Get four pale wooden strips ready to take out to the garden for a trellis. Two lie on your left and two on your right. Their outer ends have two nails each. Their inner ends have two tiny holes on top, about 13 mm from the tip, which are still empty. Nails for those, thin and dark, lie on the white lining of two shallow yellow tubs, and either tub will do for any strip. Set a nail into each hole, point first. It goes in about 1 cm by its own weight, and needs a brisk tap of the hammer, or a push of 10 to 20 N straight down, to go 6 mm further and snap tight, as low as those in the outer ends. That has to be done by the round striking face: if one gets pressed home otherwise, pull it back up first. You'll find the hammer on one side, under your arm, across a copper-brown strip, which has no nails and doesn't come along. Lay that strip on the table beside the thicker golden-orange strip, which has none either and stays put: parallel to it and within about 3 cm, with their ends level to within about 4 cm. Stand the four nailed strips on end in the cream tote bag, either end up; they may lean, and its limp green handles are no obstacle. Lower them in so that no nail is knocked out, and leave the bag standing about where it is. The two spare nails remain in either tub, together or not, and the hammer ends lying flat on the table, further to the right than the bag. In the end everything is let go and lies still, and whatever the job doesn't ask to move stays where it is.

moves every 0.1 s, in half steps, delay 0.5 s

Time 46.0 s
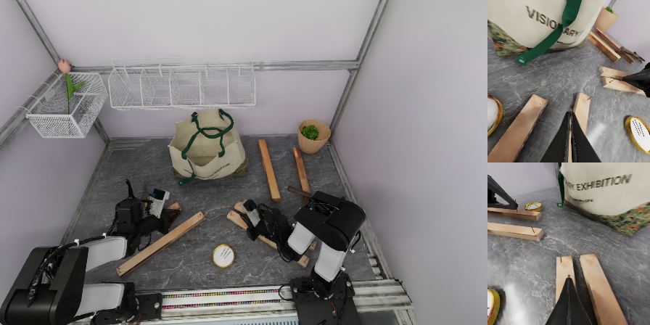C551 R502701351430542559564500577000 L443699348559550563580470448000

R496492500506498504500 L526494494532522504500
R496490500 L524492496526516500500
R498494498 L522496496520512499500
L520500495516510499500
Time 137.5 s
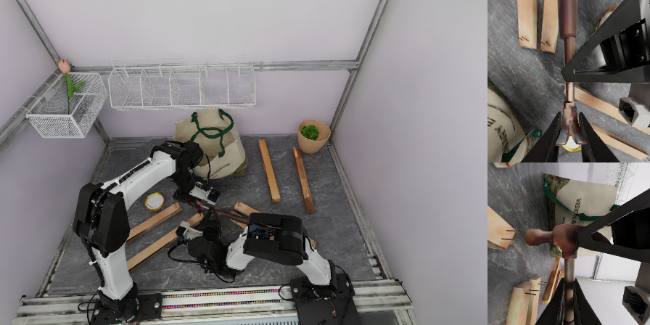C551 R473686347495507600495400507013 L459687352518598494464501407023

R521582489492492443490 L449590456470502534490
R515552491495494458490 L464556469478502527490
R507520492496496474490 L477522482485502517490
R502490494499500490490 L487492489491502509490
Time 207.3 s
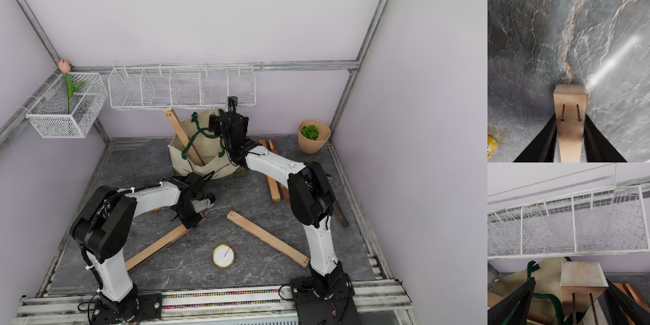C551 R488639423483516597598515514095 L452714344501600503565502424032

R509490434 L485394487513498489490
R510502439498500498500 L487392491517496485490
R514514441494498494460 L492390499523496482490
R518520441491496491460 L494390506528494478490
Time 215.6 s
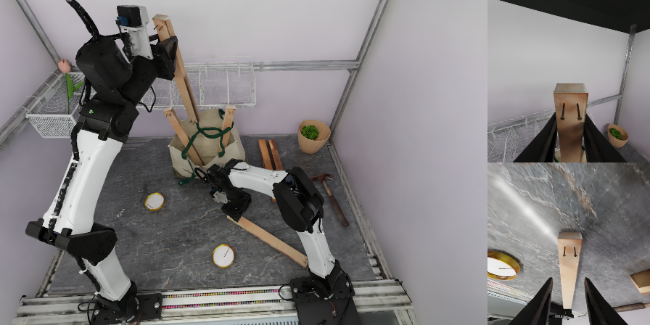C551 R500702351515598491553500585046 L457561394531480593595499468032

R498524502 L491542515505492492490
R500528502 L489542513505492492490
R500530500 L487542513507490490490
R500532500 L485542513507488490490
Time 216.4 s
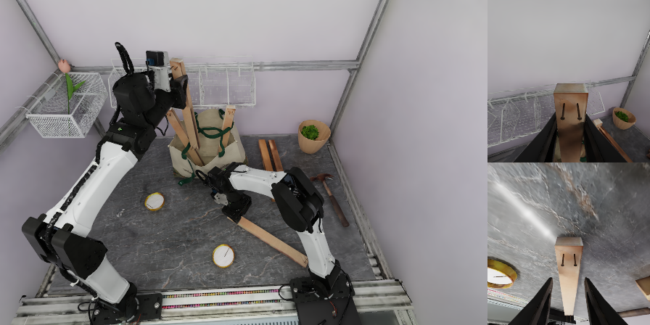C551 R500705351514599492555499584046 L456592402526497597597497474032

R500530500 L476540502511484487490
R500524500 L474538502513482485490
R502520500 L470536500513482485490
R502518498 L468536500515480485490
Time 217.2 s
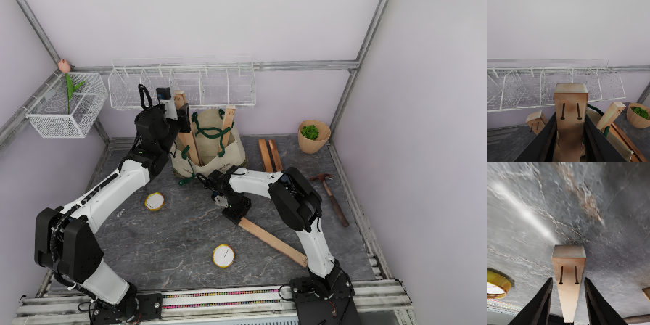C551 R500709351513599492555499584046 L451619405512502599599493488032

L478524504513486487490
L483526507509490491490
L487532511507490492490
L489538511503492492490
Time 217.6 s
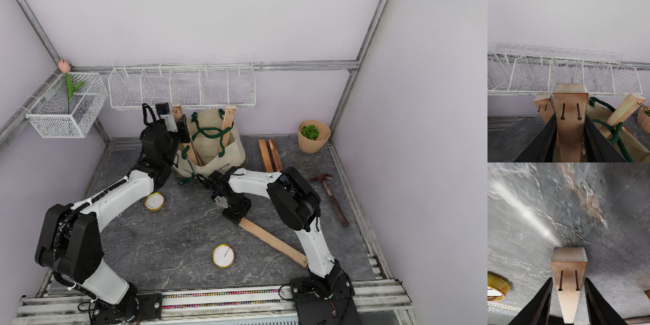C551 R500710351514599492555499584046 L447629404504501600599489497032

L489542513500492494490
L491540511500494494490
L495530512502496496490
L495530512500496496490
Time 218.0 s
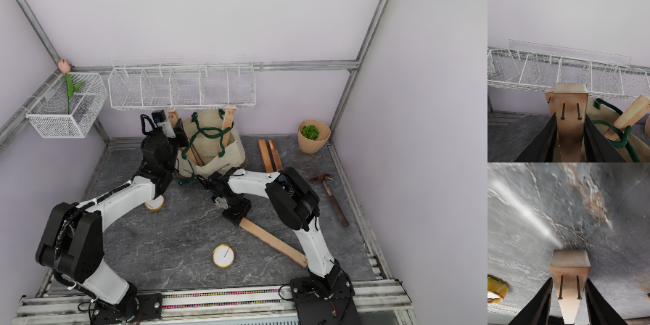C551 R500712350515599491555500584046 L443633403496496600599484504032

L495530512
L493536510500496496490
L495538510500496496490
L497536512
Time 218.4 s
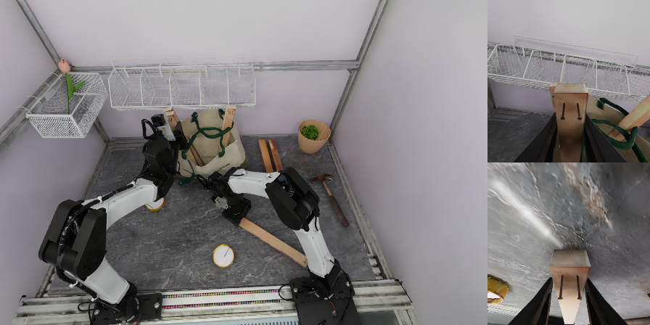C551 R500712350515599491555500584046 L442637403492496600598482507032

L497528512
L497520510
L499520510
L499522510
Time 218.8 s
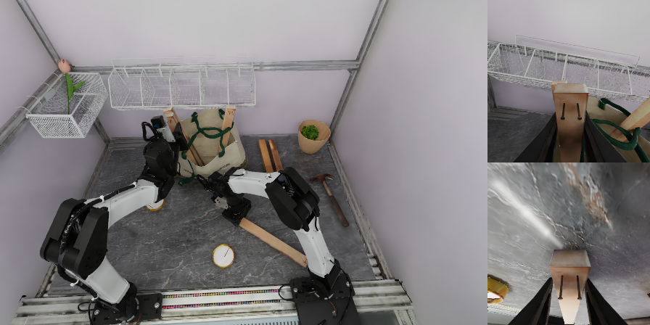C551 R500712350515599491555500584046 L441638403491495599598481508032

L501522510
L501522508
L502516504
L500508502
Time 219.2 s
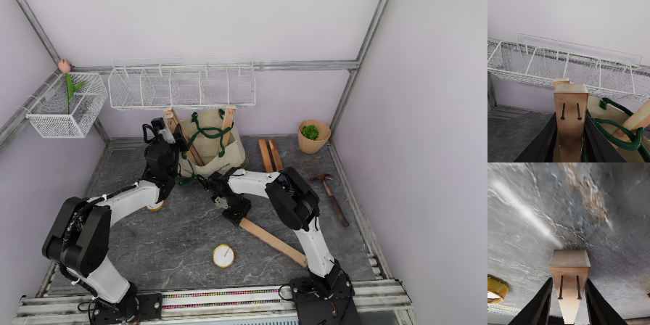C551 R500712350515599491555500584046 L441639403490495599598481509032

L500506502
L500506502
L500504502
L502504500
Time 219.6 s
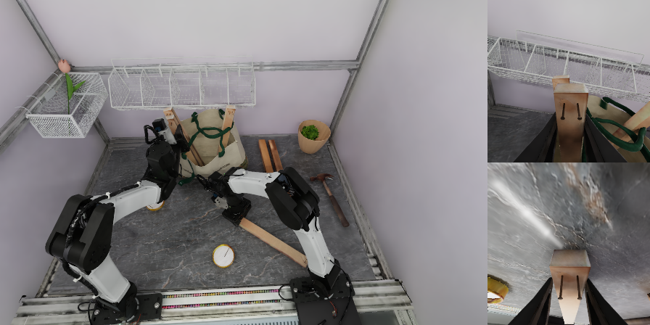C551 R500712350515599491555500584046 L441641404490495599598480509032

hold
hold
L500504500
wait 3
R500500500500500500460 L500504500498500502540
R500500502500500500460 L500504500498500502540
R500500500500500500468 L500504500498500502540
R500500500500500500468 L500504500498500502528
R500500500500500500468 L500504500498500500524
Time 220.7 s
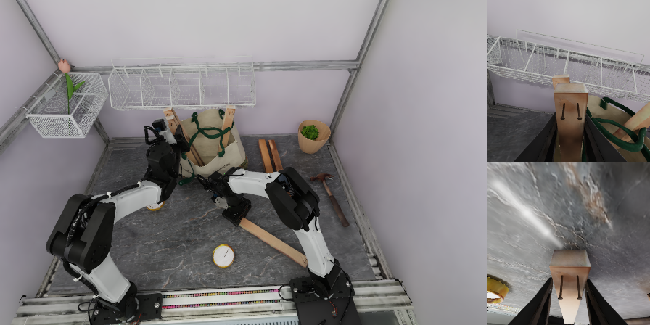C551 R500712350515599491555500584046 L441641404490494599597480509032

L500502500498500500511
hold
hold
hold
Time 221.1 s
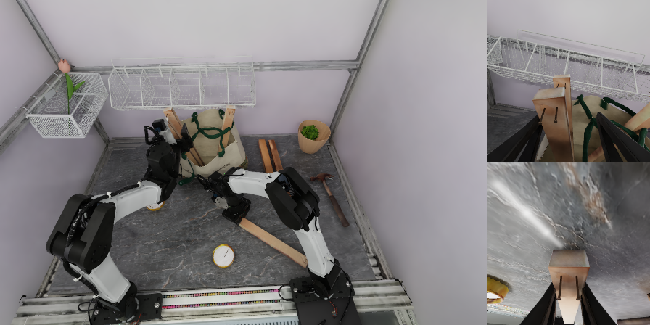C551 R500712351515599491555500584032 L441641404489494599597480510079

hold
hold
R500470500500494500490 L500496500
R500440500500488500490
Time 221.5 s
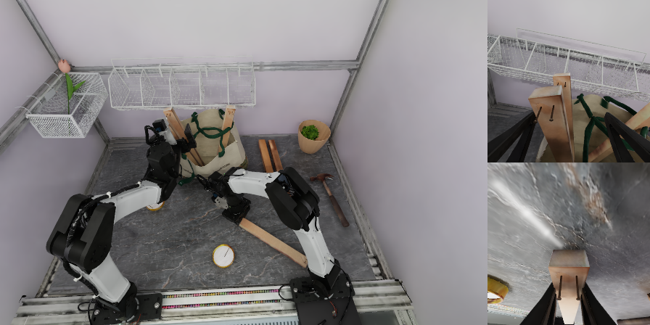C551 R500712351515599491555500584032 L441642404489496599598480510096

R500414500500484500490 L500496500
R500392502502482502490 L501492482
R504380500504482504490 L505486464
R508376497506482504490 L503482452
R512372497509484509490 L504470442
R514374497513488513490 L500466440
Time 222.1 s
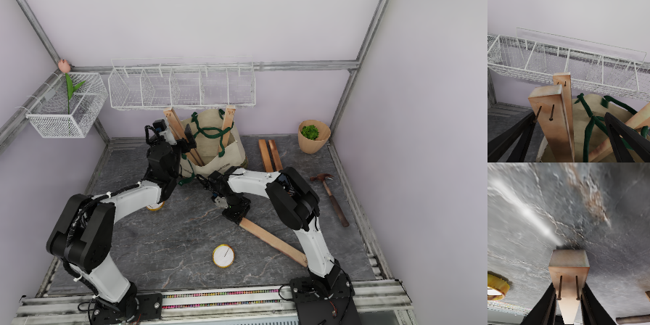C551 R500710351515598490554500584032 L441642405489496599598480510096

R514378499517492517490 L496474442
R512376503521496521490 L488480445
R510376507524498526490 L480484448500500502500
R509380509526500528490 L473486450500502502500
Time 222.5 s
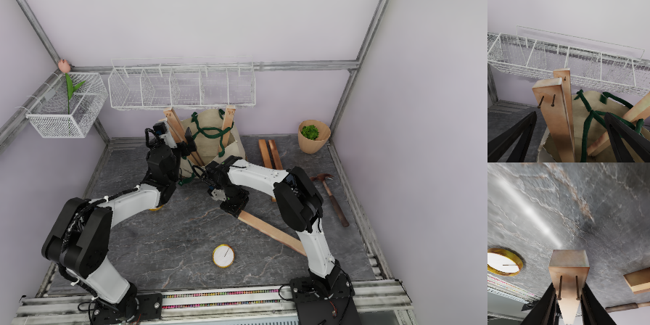C551 R498699352514599492549500587032 L441644402490498599598481510096

R509380511526500530490 L464486445500506502500
R505380512528500530490 L454486445500510500500
R503380514530500532490 L455488451500512500500
R501380512530502532490 L467490460500512500500
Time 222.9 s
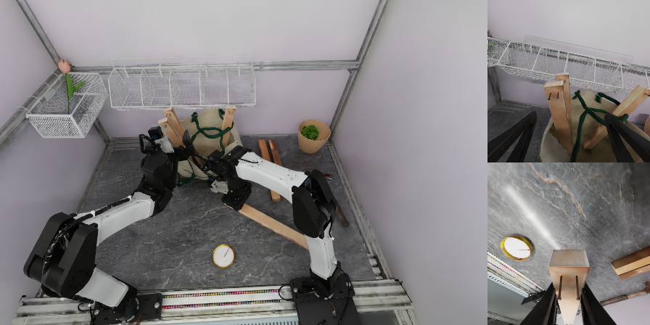C551 R499682352505600499547499588032 L441639392490495599598480509096

R503378512530502534490 L482496469498514502500
R501376514530502536490 L484504471496514502500
R501374514532502536490 L482504471496512502500
R499374514532502536490 L480500469498512500500
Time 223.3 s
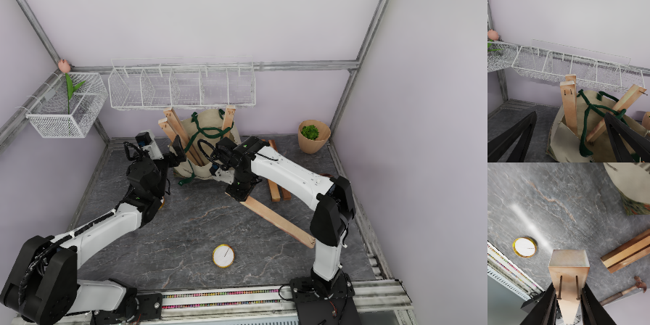C551 R500668353493599509549495587032 L435636383491495599598480508096

R497372514533502538490 L480498469498512500500
R497370514533504538490 L480498469498512500500
R497368514535504539490 L482500469498512500500
R497364516535504541490 L482502469498512502500
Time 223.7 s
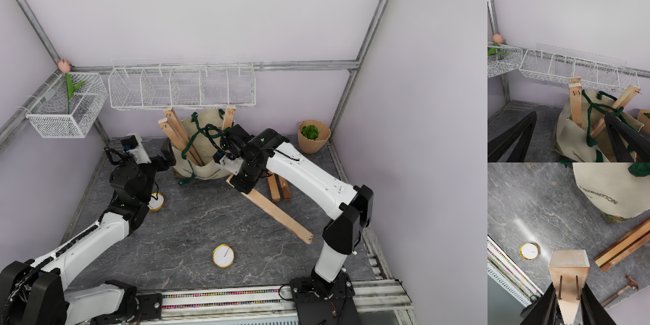C551 R501654354481596520552492585032 L430634378495495600598480504096

R497362516535504543490 L482502469498512502500
R499360516537506543490 L482502469498512500500
R497360514537506543490 L492504477498510500500
R497356514537506545490 L501506488498510500500
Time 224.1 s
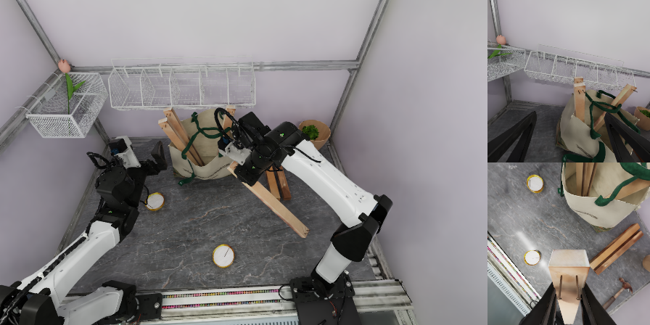C551 R502640356470590530554490583032 L425633374498494600598479501096

R499352514539506545490 L508510497496508500500
R501350514539506545490 L504510498
R501348512539506547490 L502508498
R501346510541506547490 L500504498
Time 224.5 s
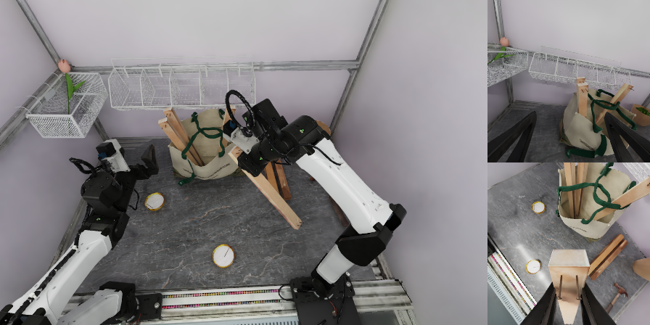C551 R503627357459582540558489581032 L421632369501494600598479498096

R503344510541506547490
R503340508543504547490
R505334508543506549490
R505336508543506547490
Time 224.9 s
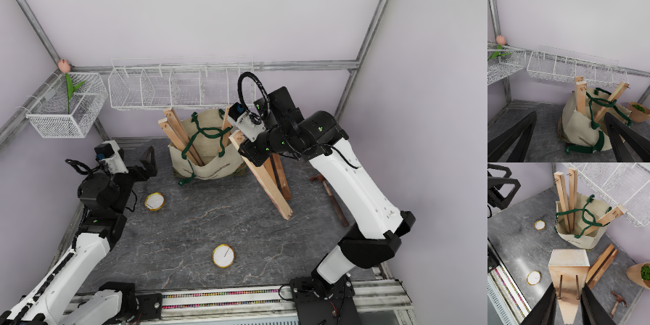C551 R503614359450571550562488578032 L421632368504495600598479495096

R503338510543506549490
R499344518543506547490
R490352527543506547490
R484352533543506549490
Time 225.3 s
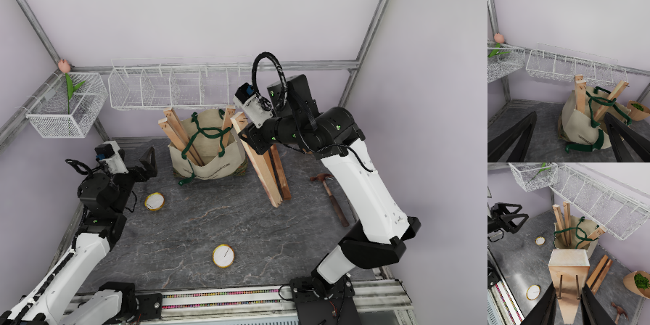C551 R504600361443557559566489575032 L421633368505496600598479494096

R477356542545506551490
R475354546546506553490
R470362552547508551490
R466372558547508549490
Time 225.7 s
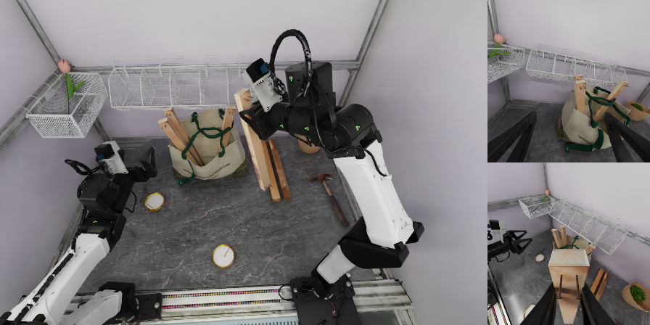C551 R504585363437539567570490571032 L421633368505496600598479494096

R464392558543508545490
R470404550539508541490
R479412539536506537490
R497410518532506532490
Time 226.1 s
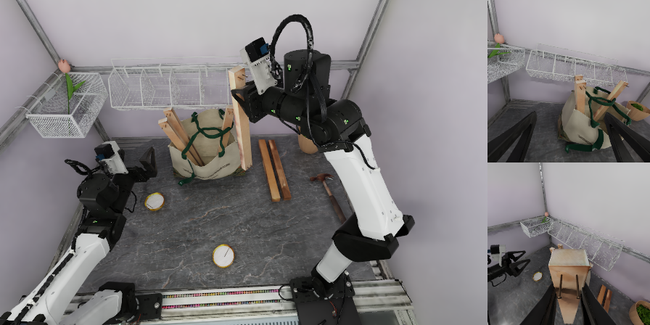C551 R499575370434522572572493569032 L421633368505496600598479494096

R503412508530506530490
R506418504528506528490
R504424506526504526490
R499434508522504524490
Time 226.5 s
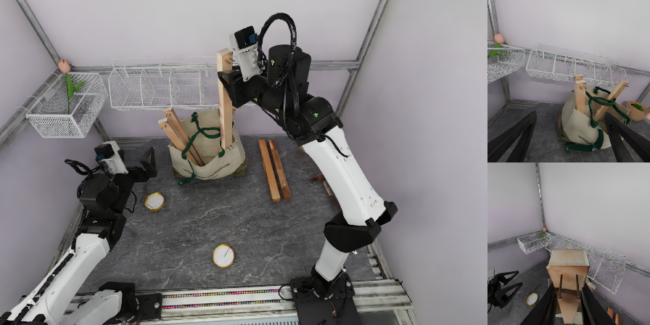C551 R491571381434507575574495567032 L421633368505496600598479494096

R499440508521504521490
R504438504521504521490
R508430501522504524490
R510424497524504524490
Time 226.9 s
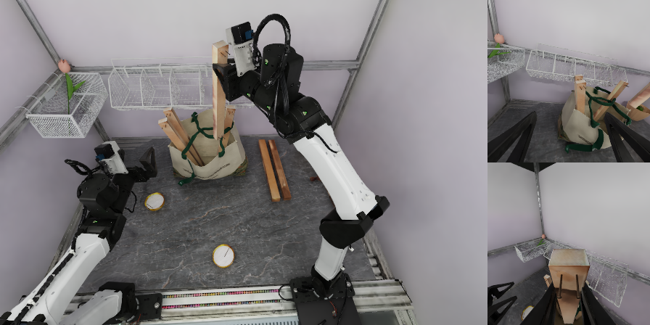C551 R489568384434499575575496566032 L421633368505496600598479494096

R513424493524504524490
R515428491523504522490
R515430487521504519490
R517434487519504519490
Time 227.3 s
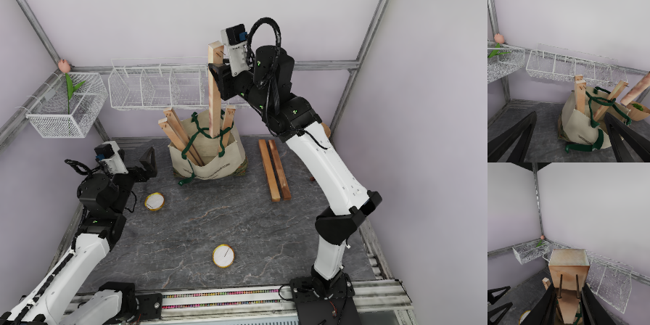C551 R486571388435499576576497565032 L421633368505496600598479494096

R517436487519504517490
R515436487519504517490
R515440487517502517490
R513446487515502515490
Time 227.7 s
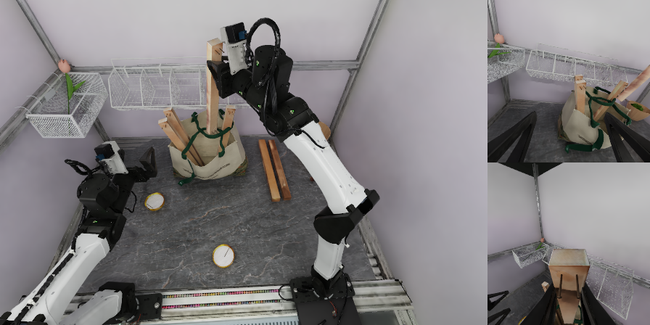C551 R485569389435495576576497565032 L421633368505496600598479494096

R511456487513500511490
R509466487509500509490
R507474486506500504490
R507482488
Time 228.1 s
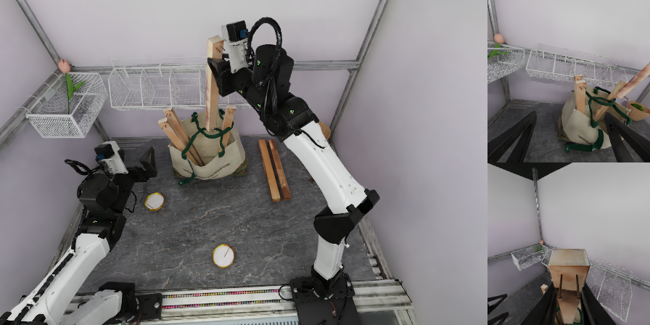C551 R486567389436492576577497564032 L421633368505496600598479494096

R507488490
R504498496
R500506500
R500506498
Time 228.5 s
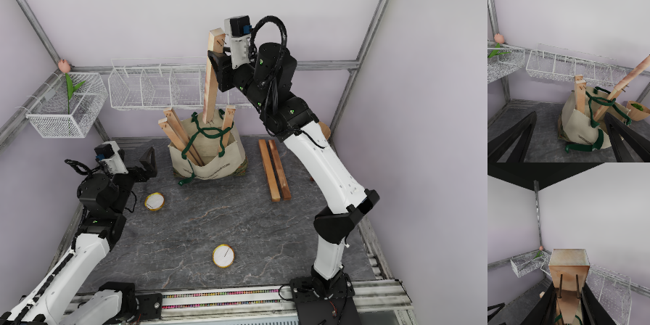C551 R486563389437486576577498563032 L421633368505496600598479494096

R500506498
R500506500
R500504498
hold
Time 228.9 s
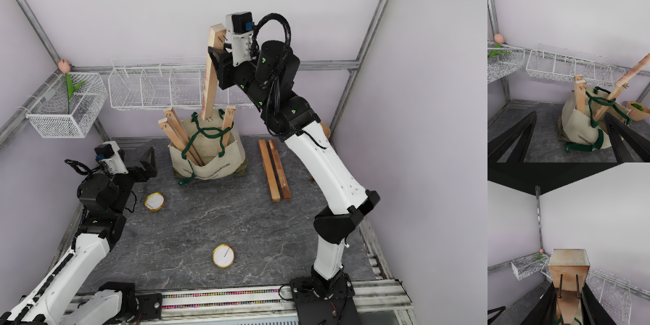C551 R487561388437483576577498563032 L421633368505496600598479494096

hold
hold
hold
hold
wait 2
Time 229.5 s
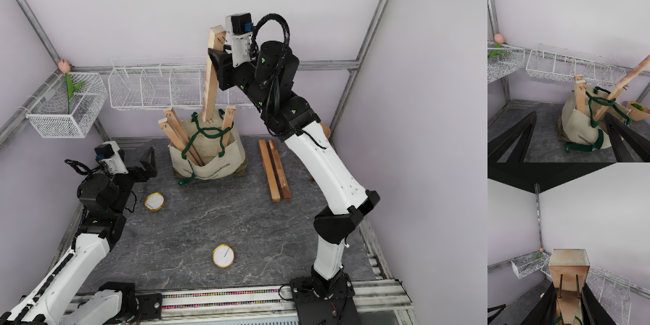C551 R487562388437485576577498563032 L421633368505496600598479494096

hold
R493524516496502498490
R486548529490504495490
R477570542484506493490
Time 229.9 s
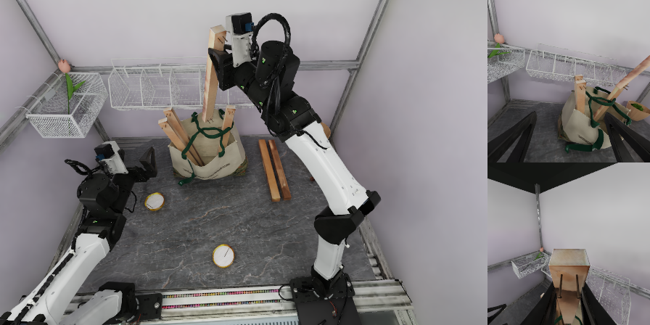C551 R487561387437485576577498563032 L421633368505496600598479494096

R472582550483508491490
R470588556481510491490
R461604563477510488490
R457620569475510486490
R457630571473510486490
R463632568473512488490
R470628562475512490490
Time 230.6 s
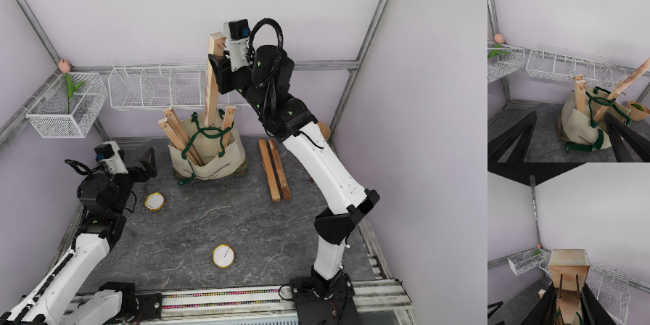C551 R486566390439489579579498561032 L421633368505496600598479494096

R478624557476514494490
R482618553480516497490
R489614549484518501490
R493608546488520503490
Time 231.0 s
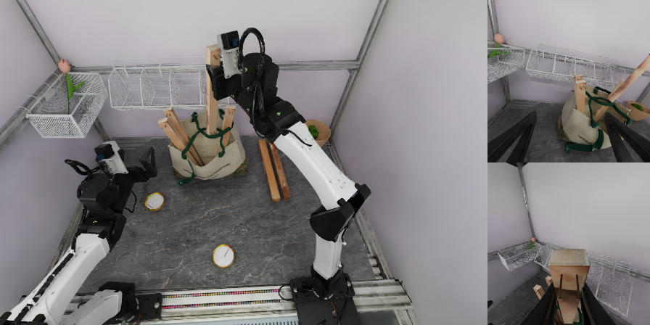C551 R483578396443499582582500557032 L421633368505496600598479494096

R501602538490522505490
R510590533493524510490
R516578525497524514490
R525570520501526516490
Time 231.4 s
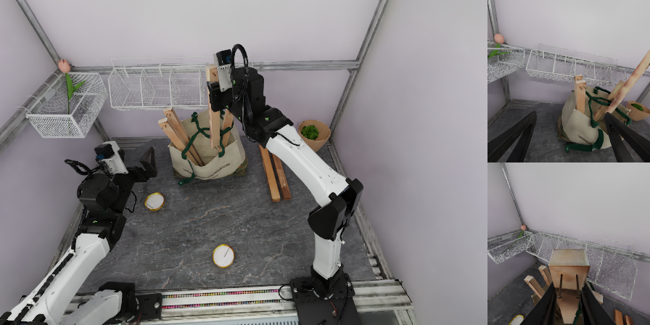C551 R482594402449511585586502552032 L421633368505496600598479494096

R531558514503526518490
R535546511507528521490
R533536508509526521490
R532530508509524519490
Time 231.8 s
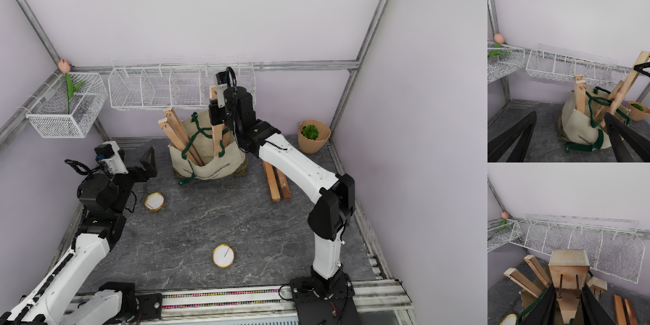C551 R482613407458519589590504543032 L421633368505496600598479494096

R524518508507520517490
R522510508507516515490
R518510505505514514490
R516522505503512512490
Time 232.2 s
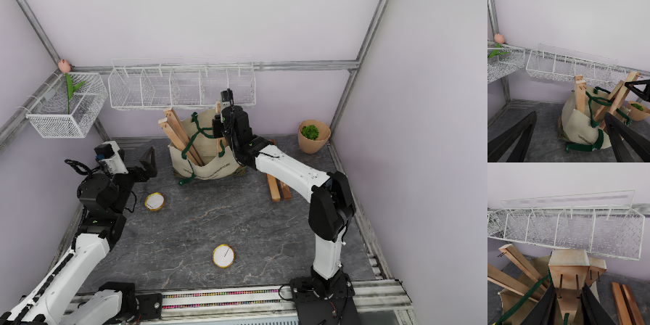C551 R485627408467521592594506533032 L421633368505496600598479494096

R514526503501510508490
R512524503501510508490
R508516503502508506490
R506516504502506506490
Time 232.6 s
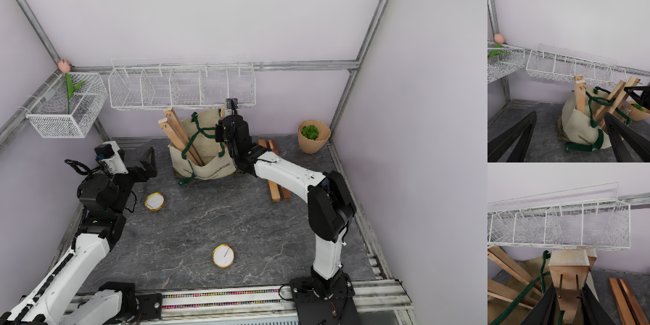C551 R489633409476518595597511523032 L421633368505496600598479494096

R506522504502506506490
R508530505500506504490
R508532505498506504490
R504526504498506504490
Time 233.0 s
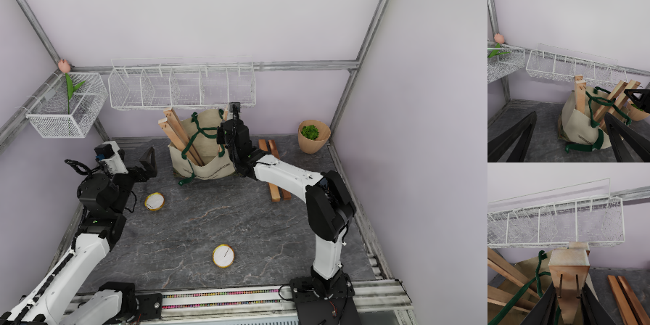C551 R491635409479516596597513519032 L421633368505496600598479494096

R502522506
R502522504
R500522504
R500524504
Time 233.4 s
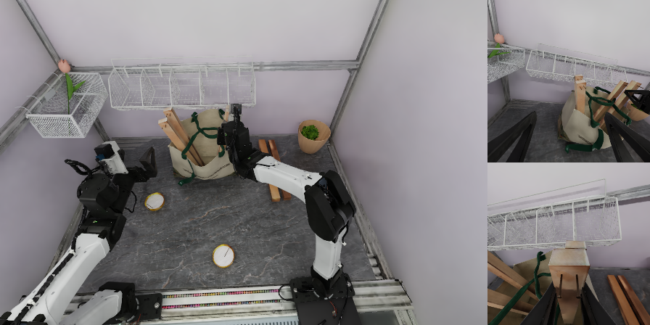C551 R492636409481515597598515517032 L421633368505496600598479494096

R498524504
R498522504
R498520504
R496518504
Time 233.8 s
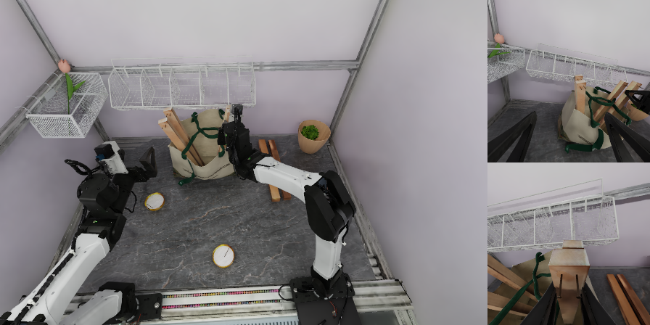C551 R492636409483515597598516515032 L421633368505496600598479494096

R496518504
R498514504
R498506502
hold
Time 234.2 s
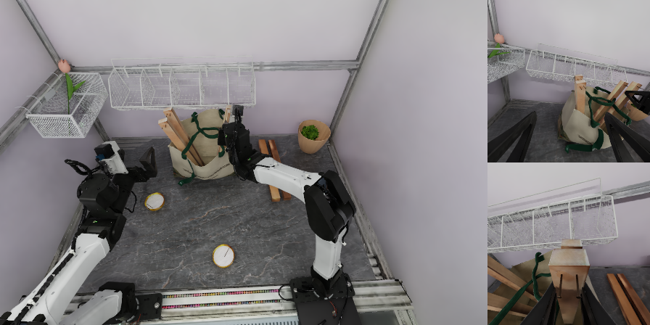C551 R493637409483514598598517514032 L421633368505496600598479494096

hold
hold
R500498500500500498540
R500498500500498498540
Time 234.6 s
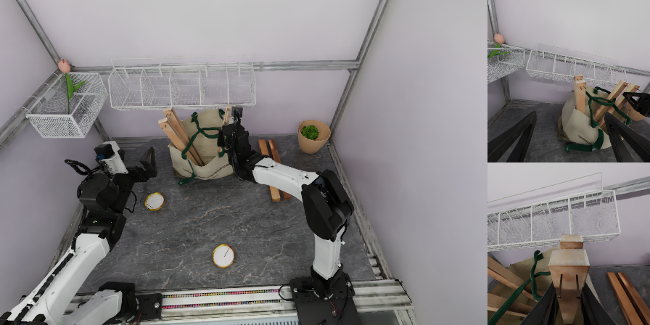C551 R492639409483515597598517514032 L421633368505496600598479494096

R500498500500498498540
R500500500500500498527
R500502500498500498523
R500502500498500498510
hold
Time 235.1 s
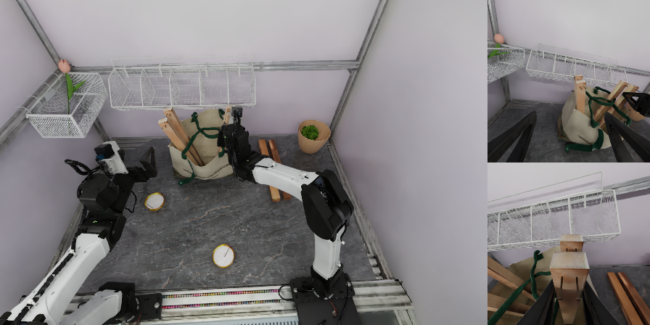C551 R492639409483515597598517514053 L421633368505496600598479494096

hold
hold
hold
hold
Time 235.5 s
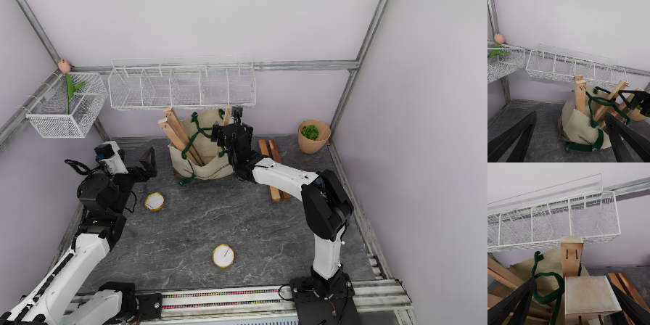C551 R492639409483515598598517514095 L421633368505496600598479494096

hold
hold
R506490474
R510486449
R517480425
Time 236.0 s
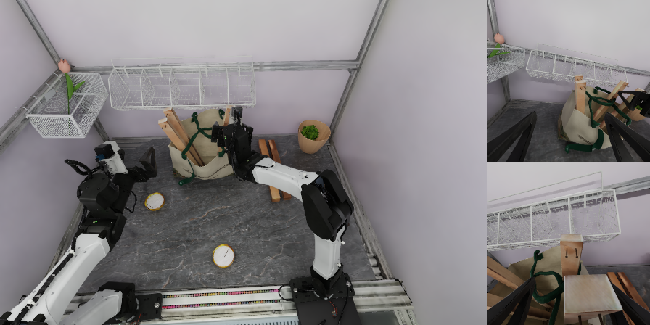C551 R492639409484516597598516514095 L421633368505496600598479494096

R526470414
R549464427504502502500
R568474443
R583488458500502500500
